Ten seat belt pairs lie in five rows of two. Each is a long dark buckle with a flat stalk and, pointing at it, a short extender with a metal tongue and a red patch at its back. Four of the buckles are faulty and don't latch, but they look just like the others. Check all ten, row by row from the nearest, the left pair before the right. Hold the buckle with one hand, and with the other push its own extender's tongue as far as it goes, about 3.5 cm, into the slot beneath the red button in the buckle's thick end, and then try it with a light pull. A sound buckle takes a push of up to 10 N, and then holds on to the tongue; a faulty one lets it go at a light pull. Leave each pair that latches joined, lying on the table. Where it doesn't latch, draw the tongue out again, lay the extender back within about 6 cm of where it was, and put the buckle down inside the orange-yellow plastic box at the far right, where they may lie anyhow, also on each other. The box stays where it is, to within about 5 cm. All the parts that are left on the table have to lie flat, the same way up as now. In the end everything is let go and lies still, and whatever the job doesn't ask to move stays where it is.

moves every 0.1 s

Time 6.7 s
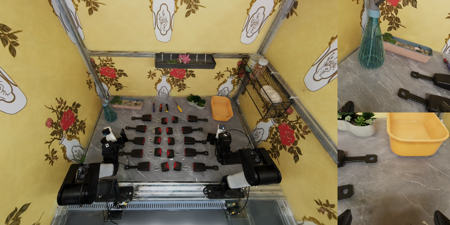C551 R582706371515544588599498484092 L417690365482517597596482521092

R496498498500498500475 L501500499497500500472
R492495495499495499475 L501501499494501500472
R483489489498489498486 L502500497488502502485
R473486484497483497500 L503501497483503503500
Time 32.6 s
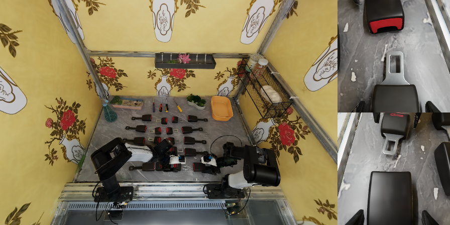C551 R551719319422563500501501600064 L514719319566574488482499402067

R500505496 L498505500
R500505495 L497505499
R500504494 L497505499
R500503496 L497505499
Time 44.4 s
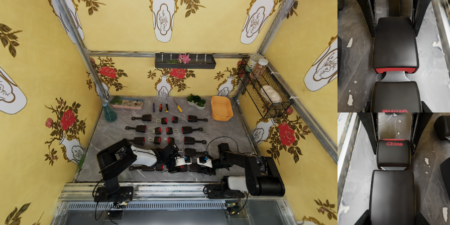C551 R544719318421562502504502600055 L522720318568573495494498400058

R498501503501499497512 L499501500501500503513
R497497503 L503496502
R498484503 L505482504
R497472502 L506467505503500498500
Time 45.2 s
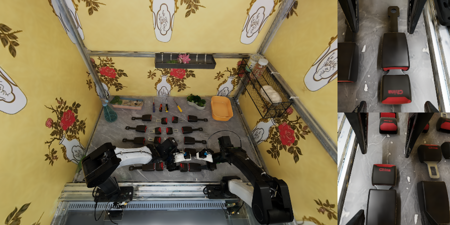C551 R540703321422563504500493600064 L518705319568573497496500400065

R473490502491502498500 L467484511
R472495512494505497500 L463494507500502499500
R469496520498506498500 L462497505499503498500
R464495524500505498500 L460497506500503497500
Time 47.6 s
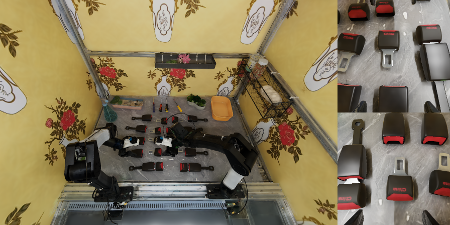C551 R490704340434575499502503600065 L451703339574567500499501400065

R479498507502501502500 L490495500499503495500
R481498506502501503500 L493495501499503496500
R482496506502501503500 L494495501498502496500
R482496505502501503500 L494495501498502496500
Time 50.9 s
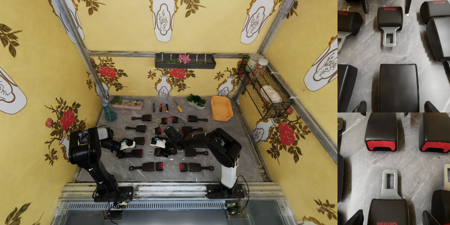C551 R481715344431572502503500600065 L445715341577563498497501400065

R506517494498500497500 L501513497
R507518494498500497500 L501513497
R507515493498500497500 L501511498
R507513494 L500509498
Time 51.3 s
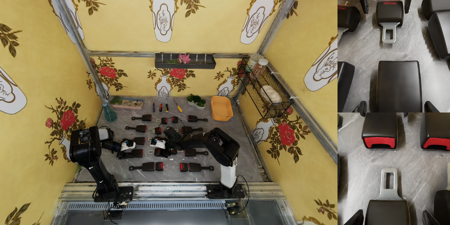C551 R481718345432573502503500600065 L445718341577563498497501400065

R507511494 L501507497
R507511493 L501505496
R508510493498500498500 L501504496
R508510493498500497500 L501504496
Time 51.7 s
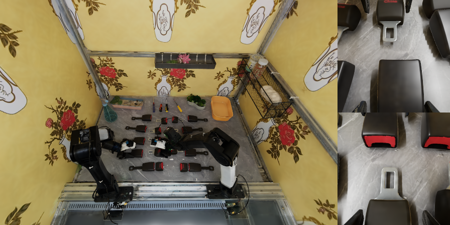C551 R481719344432573502503500600065 L445718341577564499497501400065

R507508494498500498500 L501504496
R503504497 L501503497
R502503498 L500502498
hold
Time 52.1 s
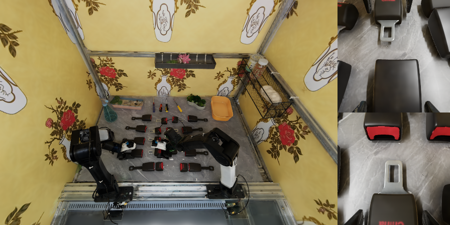C551 R483720343433574501503501600065 L445719340577563499497501400065

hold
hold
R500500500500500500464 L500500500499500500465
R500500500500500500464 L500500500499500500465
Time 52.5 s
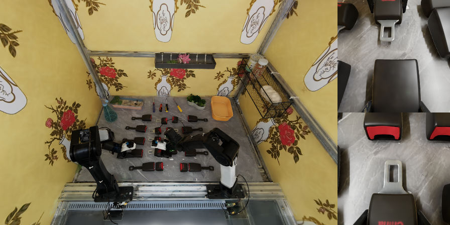C551 R483720343433574502503501600050 L445719340577563499497501400048

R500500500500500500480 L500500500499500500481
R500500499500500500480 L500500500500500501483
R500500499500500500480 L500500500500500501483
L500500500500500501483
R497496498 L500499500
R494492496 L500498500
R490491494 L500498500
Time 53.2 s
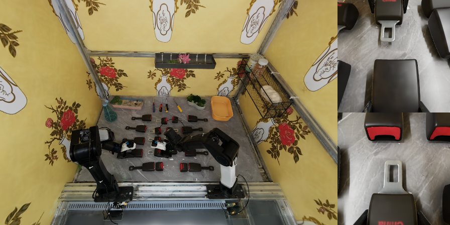C551 R482720343433574502504501600050 L445719340577563499498501400048

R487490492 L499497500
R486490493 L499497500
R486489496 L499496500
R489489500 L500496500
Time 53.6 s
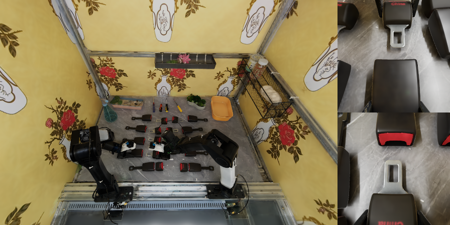C551 R480720339434575501503502600050 L445719340577563499498501400048

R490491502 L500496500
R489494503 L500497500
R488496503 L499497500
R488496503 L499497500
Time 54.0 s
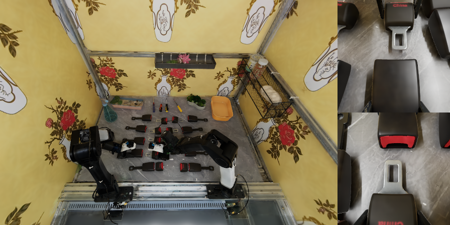C551 R479720339434575501503502600050 L445719340577563499498500400048

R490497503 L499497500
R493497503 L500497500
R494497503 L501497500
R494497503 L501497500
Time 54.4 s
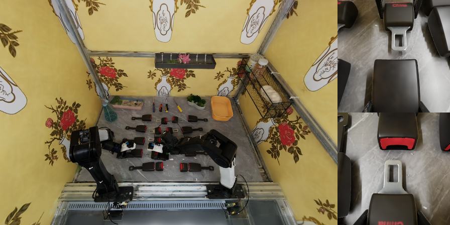C551 R478720339433575501503502600050 L444719340576565498497501400048

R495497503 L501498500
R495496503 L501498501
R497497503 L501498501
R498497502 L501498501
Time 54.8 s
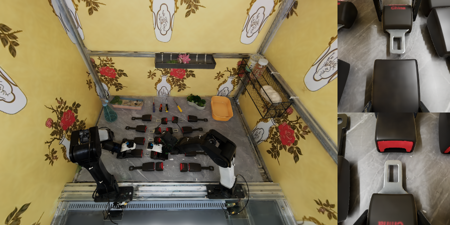C551 R477720339433575501503501600050 L445719340576565498497500400048

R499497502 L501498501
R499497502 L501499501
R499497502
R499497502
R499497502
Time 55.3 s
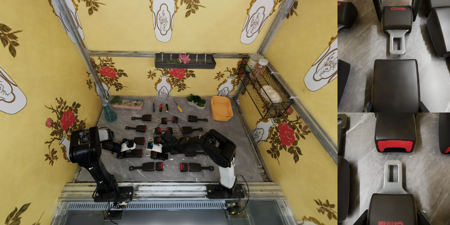C551 R477720339434575501503502600050 L445719340576565498497500400048

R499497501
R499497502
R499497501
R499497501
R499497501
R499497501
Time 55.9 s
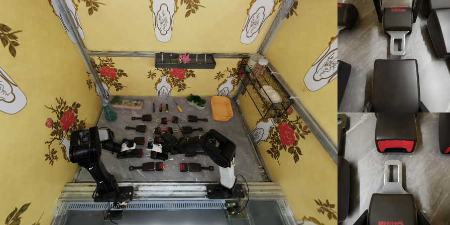C551 R477720339434575501503502600050 L445718340577564499498501400048

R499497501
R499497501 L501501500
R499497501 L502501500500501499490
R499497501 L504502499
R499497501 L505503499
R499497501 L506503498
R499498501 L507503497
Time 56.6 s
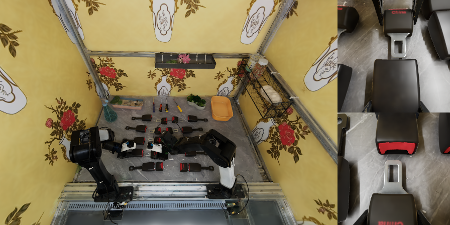C551 R477720339434575501503502600050 L446718340577564499497502400048

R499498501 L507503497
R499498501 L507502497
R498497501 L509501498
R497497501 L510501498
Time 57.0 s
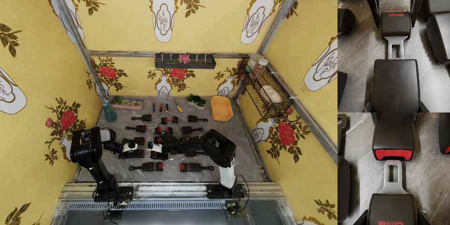C551 R477720339434575501503502600050 L448719339577563498496501400048

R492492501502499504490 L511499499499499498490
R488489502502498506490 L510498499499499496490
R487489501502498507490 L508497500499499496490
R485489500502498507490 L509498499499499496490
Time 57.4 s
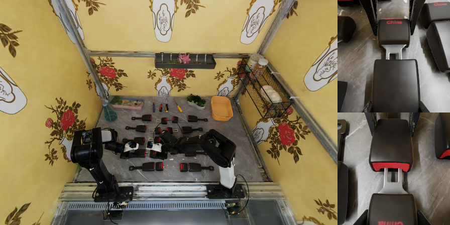C551 R475719340432573502503500600050 L450718340579561498496502400048

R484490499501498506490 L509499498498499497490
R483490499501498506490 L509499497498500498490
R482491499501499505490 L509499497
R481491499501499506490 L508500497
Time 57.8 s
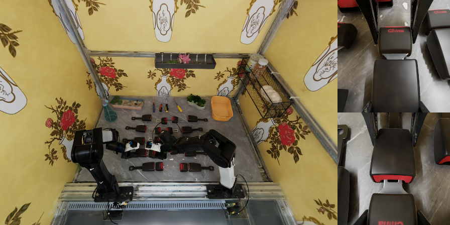C551 R474718340431573502503500600050 L452717340580559498496502400048

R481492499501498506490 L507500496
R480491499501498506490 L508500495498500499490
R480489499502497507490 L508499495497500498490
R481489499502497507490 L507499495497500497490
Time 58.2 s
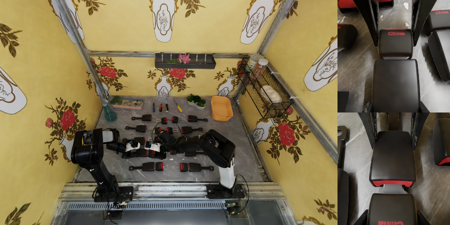C551 R474718340432573503504500600050 L453717340580560499496502400048

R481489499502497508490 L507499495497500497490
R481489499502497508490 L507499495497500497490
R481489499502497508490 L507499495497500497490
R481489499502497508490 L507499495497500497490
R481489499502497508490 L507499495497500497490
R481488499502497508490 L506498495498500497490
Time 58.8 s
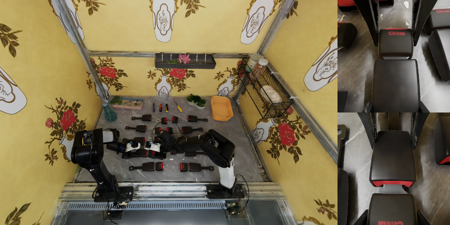C551 R474718340432573503504500600050 L453718340580561499497502400048

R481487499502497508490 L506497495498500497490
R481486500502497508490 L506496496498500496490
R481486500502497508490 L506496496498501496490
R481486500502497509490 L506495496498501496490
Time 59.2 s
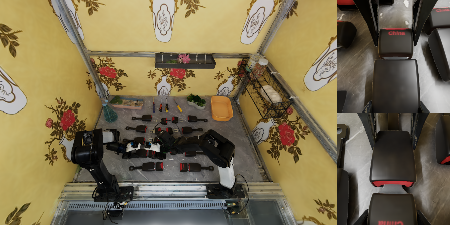C551 R474719340433574502504501600050 L453718340579561499497502400048

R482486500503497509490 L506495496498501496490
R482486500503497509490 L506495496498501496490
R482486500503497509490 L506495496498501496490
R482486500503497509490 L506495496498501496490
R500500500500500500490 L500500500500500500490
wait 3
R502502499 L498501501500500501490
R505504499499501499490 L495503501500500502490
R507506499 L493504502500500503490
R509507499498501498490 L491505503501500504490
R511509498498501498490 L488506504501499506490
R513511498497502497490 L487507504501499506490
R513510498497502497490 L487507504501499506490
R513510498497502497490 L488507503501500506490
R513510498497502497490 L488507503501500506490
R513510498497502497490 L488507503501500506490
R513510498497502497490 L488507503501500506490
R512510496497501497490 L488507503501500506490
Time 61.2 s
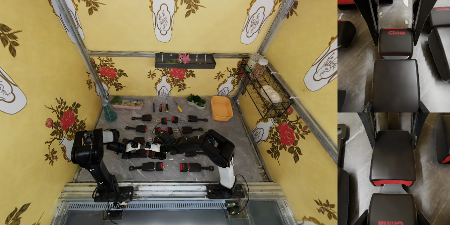C551 R474719339432573502504501600050 L453718339579561498497502400048

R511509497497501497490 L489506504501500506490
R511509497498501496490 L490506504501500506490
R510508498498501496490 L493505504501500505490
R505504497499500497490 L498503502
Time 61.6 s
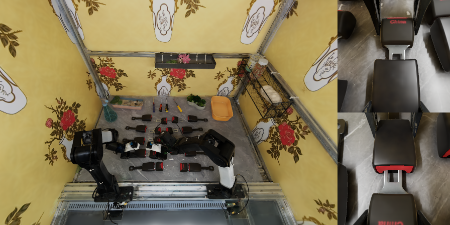C551 R475720340432574502505502600050 L450719340576565499497502400048

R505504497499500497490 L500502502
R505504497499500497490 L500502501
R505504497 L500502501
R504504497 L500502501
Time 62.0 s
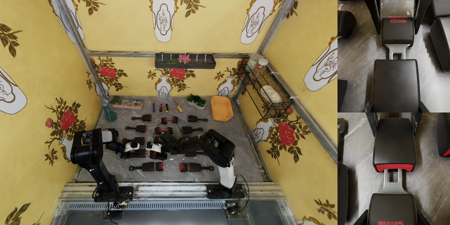C551 R476720339433574502505502600050 L450719340576565499497502400048

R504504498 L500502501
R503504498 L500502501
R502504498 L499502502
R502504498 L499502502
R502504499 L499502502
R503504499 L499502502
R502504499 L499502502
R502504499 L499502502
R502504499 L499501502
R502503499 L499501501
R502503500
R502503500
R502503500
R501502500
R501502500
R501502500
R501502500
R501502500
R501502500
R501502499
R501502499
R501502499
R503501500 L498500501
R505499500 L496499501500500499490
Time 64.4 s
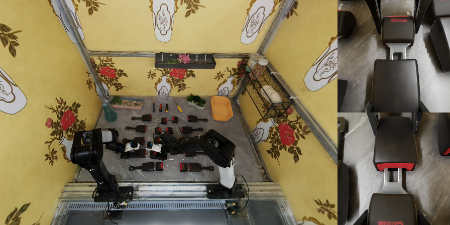C551 R476720339433574502505502600050 L450719340576565499497501400048

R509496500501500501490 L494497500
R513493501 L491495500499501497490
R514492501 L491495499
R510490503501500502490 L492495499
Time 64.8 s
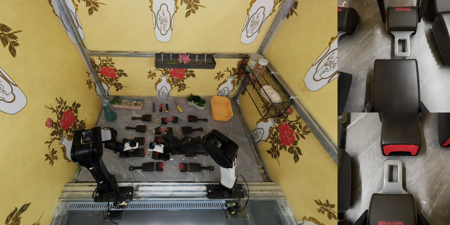C551 R479720339434575502504501600050 L448719341576564499497501400048

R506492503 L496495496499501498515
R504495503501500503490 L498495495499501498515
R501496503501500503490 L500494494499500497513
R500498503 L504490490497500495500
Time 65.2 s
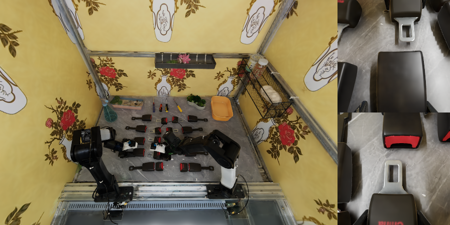C551 R482720339434575502504501600050 L446720343574567500496504400062

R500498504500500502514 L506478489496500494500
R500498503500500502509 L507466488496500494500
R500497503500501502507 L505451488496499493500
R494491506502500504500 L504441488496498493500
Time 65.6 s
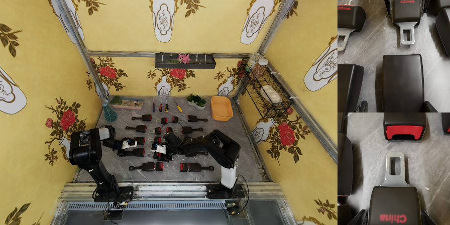C551 R483722338435576501504502600059 L445715344573568502496506400062

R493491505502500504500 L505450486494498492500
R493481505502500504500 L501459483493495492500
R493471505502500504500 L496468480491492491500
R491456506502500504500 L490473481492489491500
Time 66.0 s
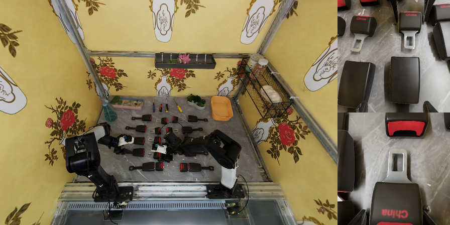C551 R485722337438578500504504600059 L441706345573568506502506400062

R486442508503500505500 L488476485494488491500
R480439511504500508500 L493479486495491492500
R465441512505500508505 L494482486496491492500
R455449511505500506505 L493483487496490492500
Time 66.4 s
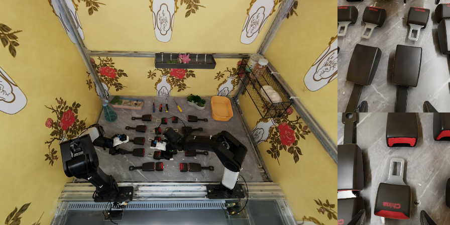C551 R483711338440580500505504600062 L434704345572568514514505401062

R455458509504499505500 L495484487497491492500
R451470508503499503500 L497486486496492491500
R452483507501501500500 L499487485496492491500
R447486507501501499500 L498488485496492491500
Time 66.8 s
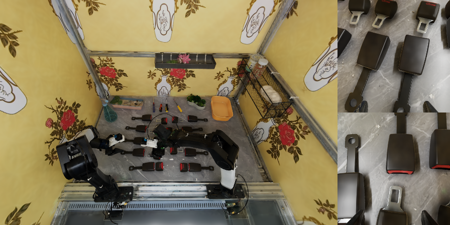C551 R473706339442582500503502600063 L429704345570568520522506403062

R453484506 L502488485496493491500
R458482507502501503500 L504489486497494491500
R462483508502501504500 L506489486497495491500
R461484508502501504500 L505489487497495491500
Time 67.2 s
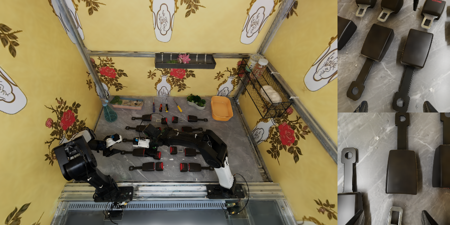C551 R463707339448586499502503600063 L425704345569568525529505404062

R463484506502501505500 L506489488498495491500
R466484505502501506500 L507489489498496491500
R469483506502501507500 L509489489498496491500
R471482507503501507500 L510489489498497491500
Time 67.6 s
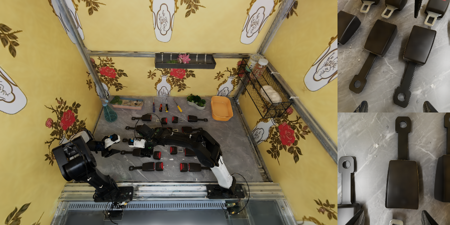C551 R458708339451587498502503600063 L423705345568568527532505405062

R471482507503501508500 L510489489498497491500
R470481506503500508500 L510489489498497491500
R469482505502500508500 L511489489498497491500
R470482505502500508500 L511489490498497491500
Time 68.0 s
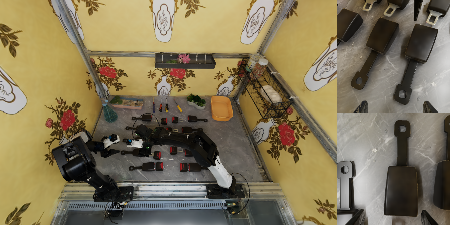C551 R455708339453588499502503600063 L422705345567568528534505406062

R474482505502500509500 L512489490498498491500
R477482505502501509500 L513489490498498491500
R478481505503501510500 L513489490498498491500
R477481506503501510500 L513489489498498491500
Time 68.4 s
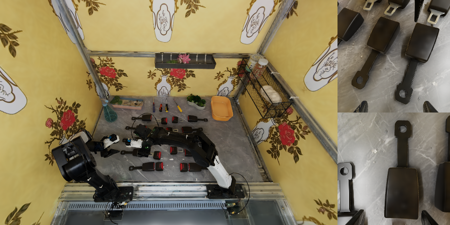C551 R455709339454589498503503600063 L421705345567568529534506406062

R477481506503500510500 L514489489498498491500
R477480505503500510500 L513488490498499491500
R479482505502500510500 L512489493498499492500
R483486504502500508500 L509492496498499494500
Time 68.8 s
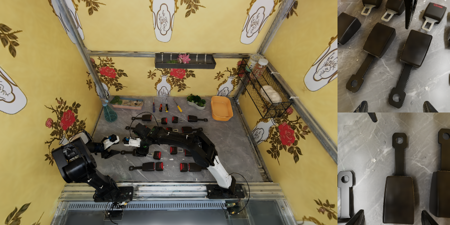C551 R452706340450587501503501600063 L424703342570565529536502407062

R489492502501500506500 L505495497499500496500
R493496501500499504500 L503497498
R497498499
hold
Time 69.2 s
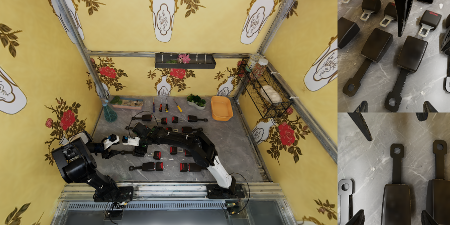C551 R449704341446584501503501600063 L425702342572563528536500407062

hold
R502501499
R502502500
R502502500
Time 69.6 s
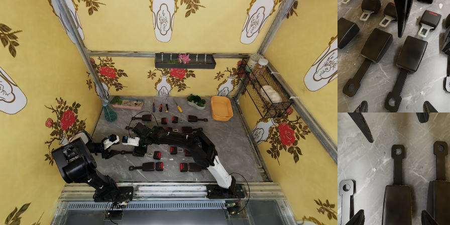C551 R449704341446584501503501600063 L425702342572563528536500407062

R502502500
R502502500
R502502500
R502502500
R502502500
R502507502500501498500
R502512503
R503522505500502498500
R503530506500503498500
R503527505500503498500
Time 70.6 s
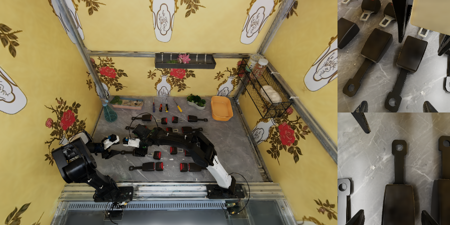C551 R450709340447585500503502600063 L425702342572563528536501407062

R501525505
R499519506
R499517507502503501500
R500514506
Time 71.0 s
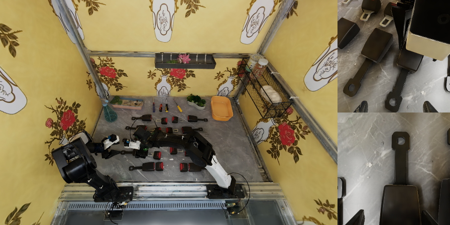C551 R449715340447585500503502600063 L425702342572563528536501407062

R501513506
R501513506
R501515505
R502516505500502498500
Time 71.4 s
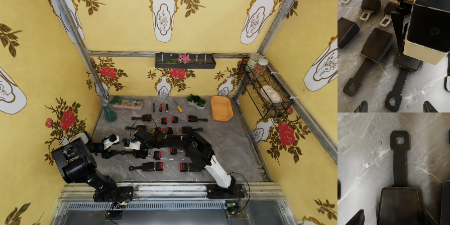C551 R449717341446584500503501600063 L425702342572563528536501407062

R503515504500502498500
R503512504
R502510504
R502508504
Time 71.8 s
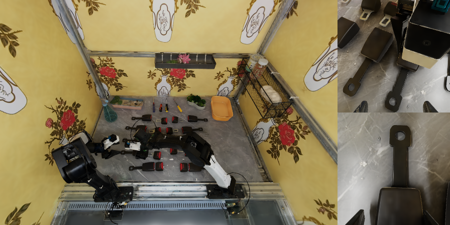C551 R449719341447585500503501600063 L425702342572563528536501407062

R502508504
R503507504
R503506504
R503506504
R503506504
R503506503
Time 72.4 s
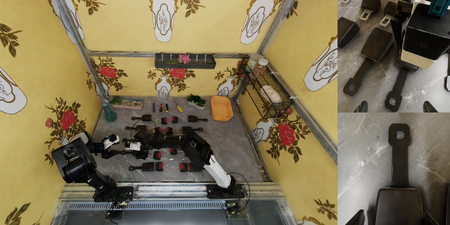C551 R449720341447585500503501600063 L425702342572563528536501407062

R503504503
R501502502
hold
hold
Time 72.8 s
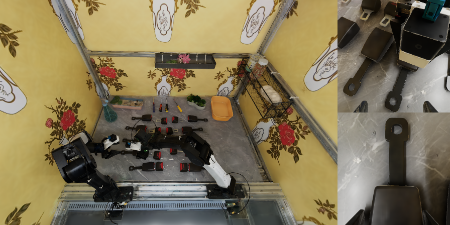C551 R450722342448585501504501600063 L425702342572563528536501407062

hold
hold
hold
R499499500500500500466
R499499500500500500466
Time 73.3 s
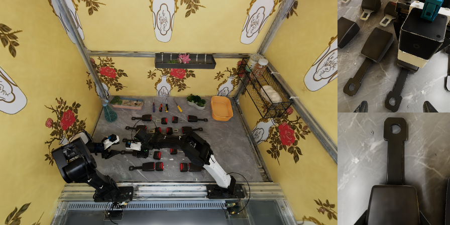C551 R450722342448585502505501600049 L425702342572563528536501407062

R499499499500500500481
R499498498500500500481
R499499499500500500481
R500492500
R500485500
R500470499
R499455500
